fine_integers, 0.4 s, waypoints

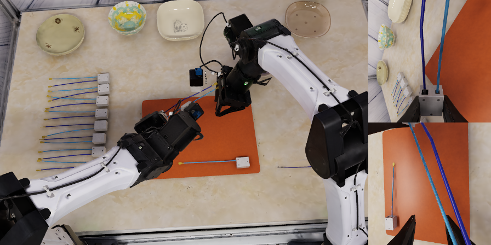R 355 -46 93, -22 41 -89, 97 4 -22, 42. L 312 107 95, 73 11 -68, -53 -53 -66, 24. Camera 6 12 853, 37 4 -93, 1 -100 -4
35525,-4627,9273,-18999,-18831,-1885,4196,31234,10719,9534,-22307,11558,-8945,2434

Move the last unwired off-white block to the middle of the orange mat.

33396,-6603,10175,-19183,-19780,-1969,4274,28778,12872,9249,-26419,7565,-8929,0
